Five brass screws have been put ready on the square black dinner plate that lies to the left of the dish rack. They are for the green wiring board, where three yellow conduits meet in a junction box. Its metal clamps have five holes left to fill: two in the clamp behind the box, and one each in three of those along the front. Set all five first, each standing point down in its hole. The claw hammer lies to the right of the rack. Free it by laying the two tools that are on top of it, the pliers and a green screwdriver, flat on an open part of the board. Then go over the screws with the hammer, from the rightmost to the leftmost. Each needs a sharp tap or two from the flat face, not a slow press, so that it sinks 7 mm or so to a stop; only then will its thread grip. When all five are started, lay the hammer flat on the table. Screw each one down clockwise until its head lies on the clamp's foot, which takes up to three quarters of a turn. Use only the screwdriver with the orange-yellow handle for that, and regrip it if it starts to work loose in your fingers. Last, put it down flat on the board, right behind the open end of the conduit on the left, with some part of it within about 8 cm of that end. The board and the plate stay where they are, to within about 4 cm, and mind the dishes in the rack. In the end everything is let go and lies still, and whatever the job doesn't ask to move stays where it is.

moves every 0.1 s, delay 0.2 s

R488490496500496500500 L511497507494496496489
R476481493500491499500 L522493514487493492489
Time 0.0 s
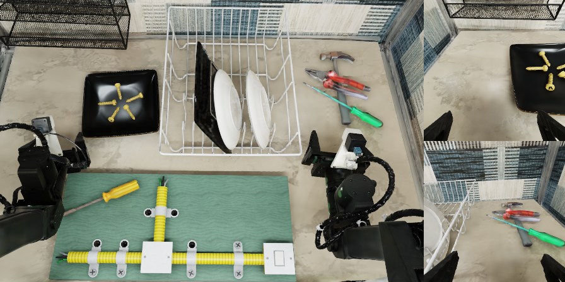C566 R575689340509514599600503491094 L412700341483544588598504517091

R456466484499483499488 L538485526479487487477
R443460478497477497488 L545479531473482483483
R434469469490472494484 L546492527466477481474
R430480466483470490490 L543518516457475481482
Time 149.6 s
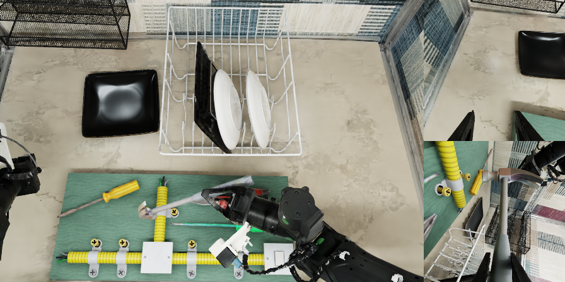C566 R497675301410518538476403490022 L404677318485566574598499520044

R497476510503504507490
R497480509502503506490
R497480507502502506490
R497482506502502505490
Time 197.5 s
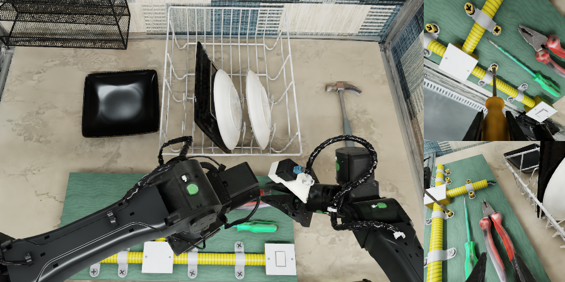C566 R532685304420554526535508593030 L494673279499600497588502547024

L497502499501579498490
L497502499501581498490
L497503500501582498490
L497503500501583498490
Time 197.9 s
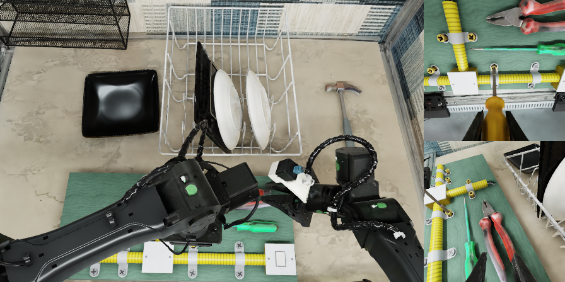C566 R532685304420554526535508593030 L494673279498600498595501468024

L497504500501583498490
L497504501501583498490
L497504501500583498490
L498504502500583498490
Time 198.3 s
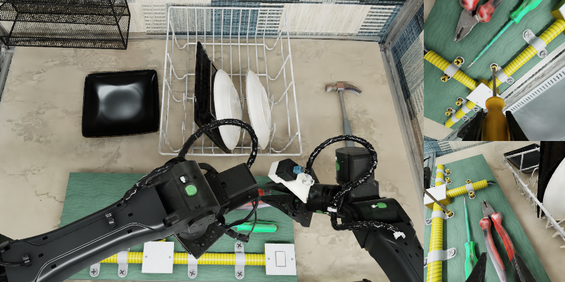C566 R532685304420554526535508593030 L493673279498600499545500411024

L498505502500583498490
L499505501500583498490
L499505501500584498490
L499505501500584498490
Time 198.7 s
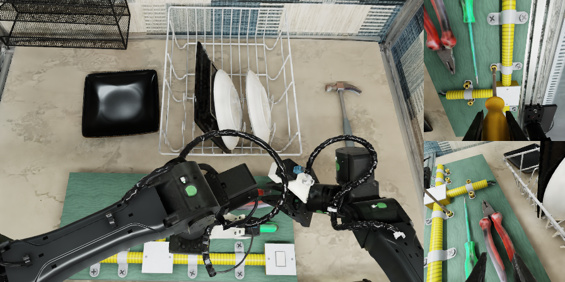C566 R532685304420554526535508593030 L493674280498600500468499405024

L499505501500584498490
L500505500500584498490
L500505500500583498490
L500504500499561498490
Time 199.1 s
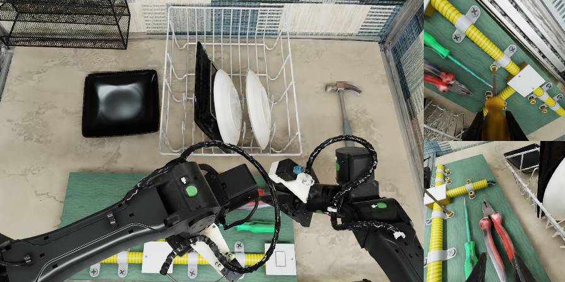C566 R532685304420554526535508593030 L494674280499600500410499457024

L499504500499538499490
L499503500499519499490
L499503500499510499490
L499503500499505499490
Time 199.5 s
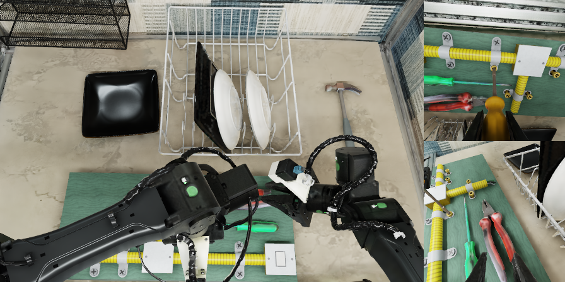C566 R532685304420554526535508593030 L494674280499600500400499495024

L499503500499503499490
L499503500
L499503500
L499503500
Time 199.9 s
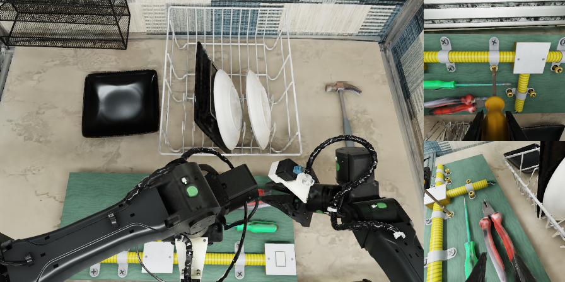C566 R532685304420554526535508593030 L494675280499600500400499500024

L500502499
L500502499
L500502499
L500502499
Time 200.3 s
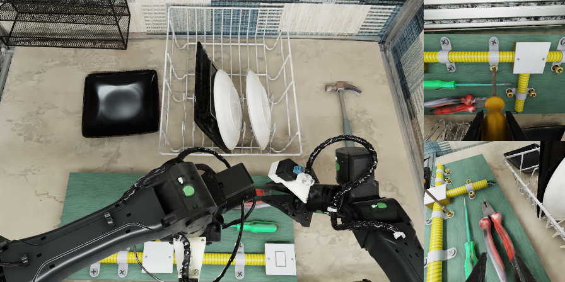C566 R532685304420554526535508593030 L493675280500600500400500499024

L501502499
L501502499
L500501499499487500490
L500499499499474500490
L499490498500476498490
L497482497501483495490
L496476497502491493490
L494470496504495491490
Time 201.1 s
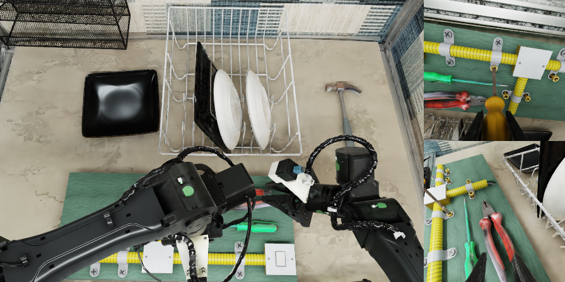C566 R532685304420554526535508593030 L493674280501600500402501480024

L497474496502478493490
L501482496499460496490
L502488497497444497490
L503489499497435497490
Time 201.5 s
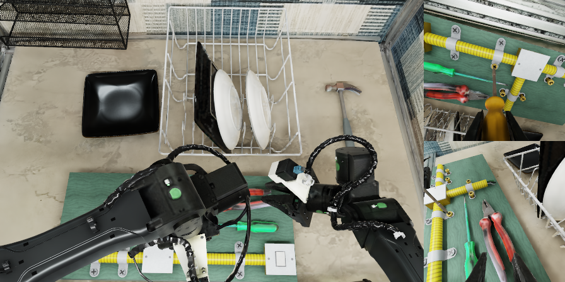C566 R532685304420554526535508593030 L492671279504600501406504465024

L503489500498431497490
L503489500498429497490
L504489501498428496490
L504489500498428496490
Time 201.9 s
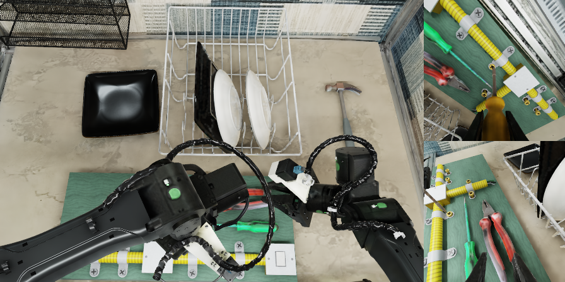C566 R532685304420554526535508593030 L491671278502600500452501412024

L505491500498428497490
L506494501498428498490
L505494501499448499490
L505494501500468499490
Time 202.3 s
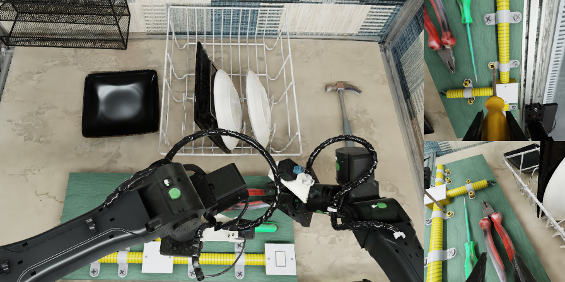C566 R532685304420554526535508593030 L491671278502600499518499402024

L505492501502484498490
L505490502503492497490
L504490502503496497490
L504490502503498497490
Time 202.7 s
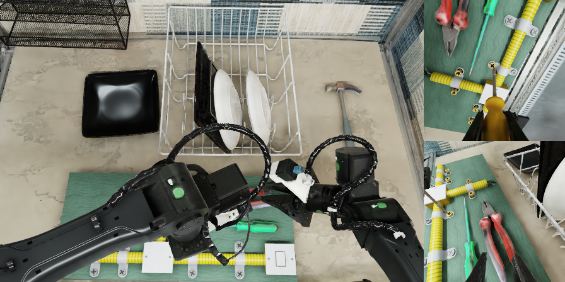C566 R532685304420554526535508593030 L492672278501600498537498407024

L504490502503499497490
L504491502503500498490
L502493502
L500496501
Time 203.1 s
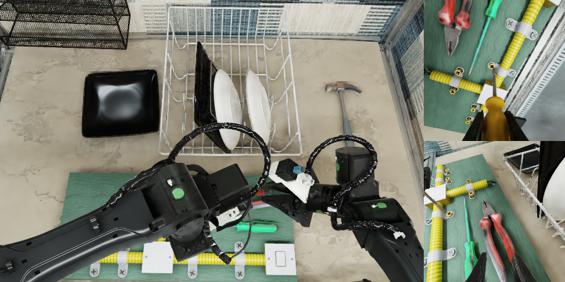C566 R532685304420554526535508593030 L493671278503600499539498408024

L498499502
L499500501
hold
hold
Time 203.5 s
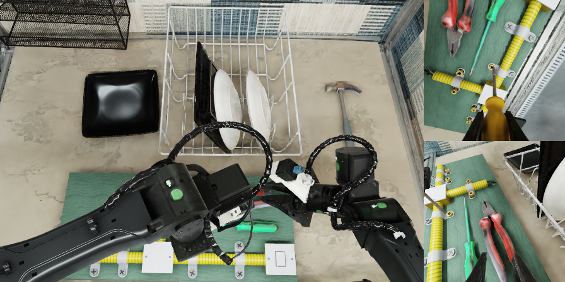C566 R532685304420554526535508593030 L493670278503600500539499408024

hold
hold
L498496501501512499490
L495492502502523498490
L496495503502521499490
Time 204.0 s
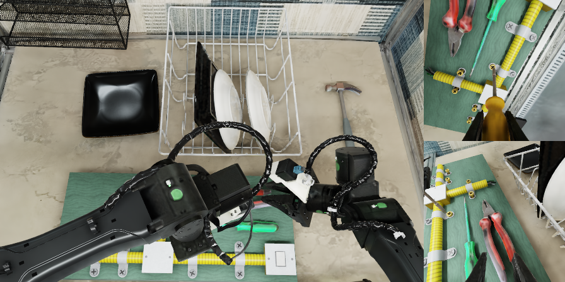C566 R532685304420554526535508593030 L493670278503600500534499406024

L497499503501514500490
L499499502500507500490
L499499501500504500490
L499499501
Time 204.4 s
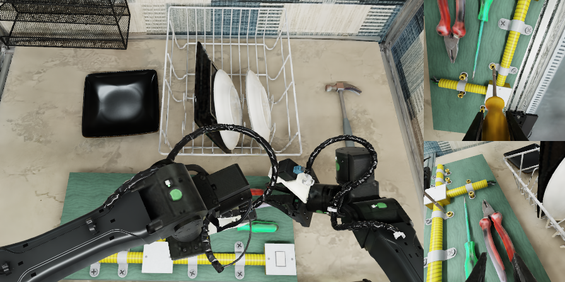C566 R532685304420554526535508593030 L492669278503600500521500402024

L499499502
L499499502
L499499502
hold
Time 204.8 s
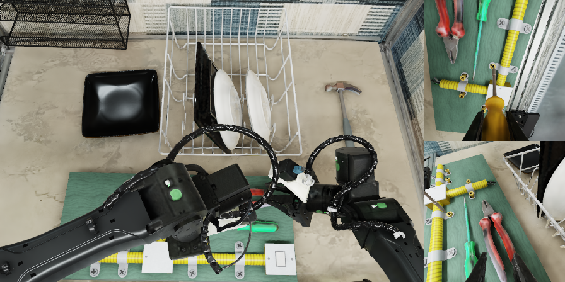C566 R532685304420554526535508593030 L492669278503600500519500402024

hold
hold
hold
hold
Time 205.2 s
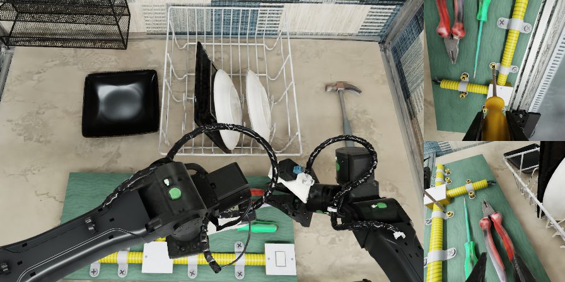C566 R532685304420554526535508593030 L492669278503600500519500402024

hold
L501504500499500501490
L501507500499500502490
L502510501498500503490
L503513501498500504490
L503515501498500505490
L503515501498500505490
L502512501498500504490
L502509500499500503490
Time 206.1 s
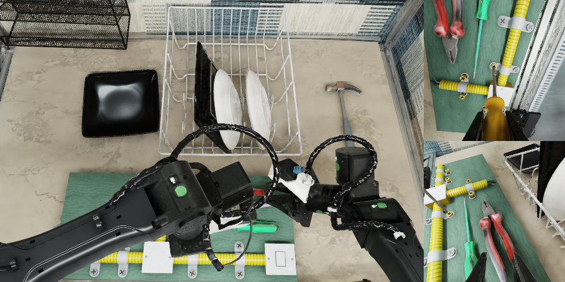C566 R532685304420554526535508593030 L493672279500600499519499402024

L502507500
L501506500
L501506500
L501506499
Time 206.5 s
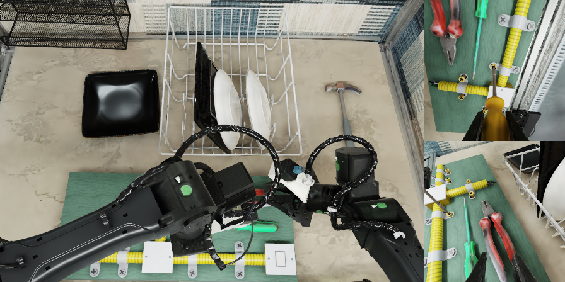C566 R532685304420554526535508593030 L493672279499600499519499402024

L501505499
L501504500
L500503500
hold
hold
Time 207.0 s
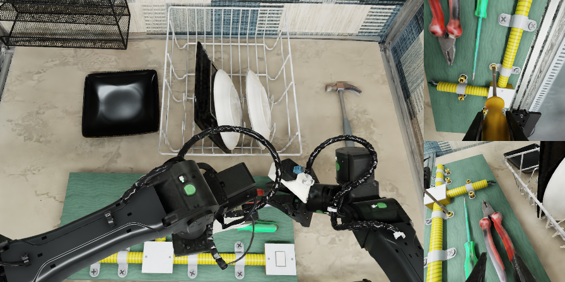C566 R532685304420554526535508593030 L493673279498600498519499402024

hold
L499504499500503499490
L498507500500505498490
L498507500500513498490
L498503500501520498490
L498503500501530499490
